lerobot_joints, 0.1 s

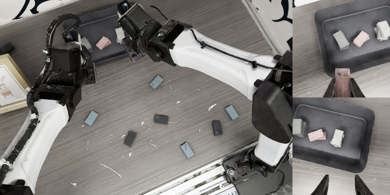R joints 26 115 89 -32 10 14, 466 -108 108, 53 7 -84, 17 -99 2, 40. L joints -27 118 82 -14 -7 -6, 473 67 82, 60 -19 -78, -33 -94 -2, 21. Camera 147 -5 760, 22 -10 -97, -40 -92 0
{"right_j1.pos": 26.4, "right_j2.pos": 114.9, "right_j3.pos": 88.6, "right_j4.pos": -32.3, "right_j5.pos": 9.7, "right_j6.pos": 13.6, "right_grip.pos": 44, "left_j1.pos": -27.2, "left_j2.pos": 117.9, "left_j3.pos": 82.4, "left_j4.pos": -14.0, "left_j5.pos": -7.2, "left_j6.pos": -6.2, "left_grip.pos": 23}

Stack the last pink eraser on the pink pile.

{"right_j1.pos": 25.7, "right_j2.pos": 112.7, "right_j3.pos": 88.7, "right_j4.pos": -32.8, "right_j5.pos": 8.7, "right_j6.pos": 12.9, "right_grip.pos": 45, "left_j1.pos": -26.2, "left_j2.pos": 124.9, "left_j3.pos": 94.5, "left_j4.pos": -17.5, "left_j5.pos": 1.5, "left_j6.pos": 2.6, "left_grip.pos": 12}
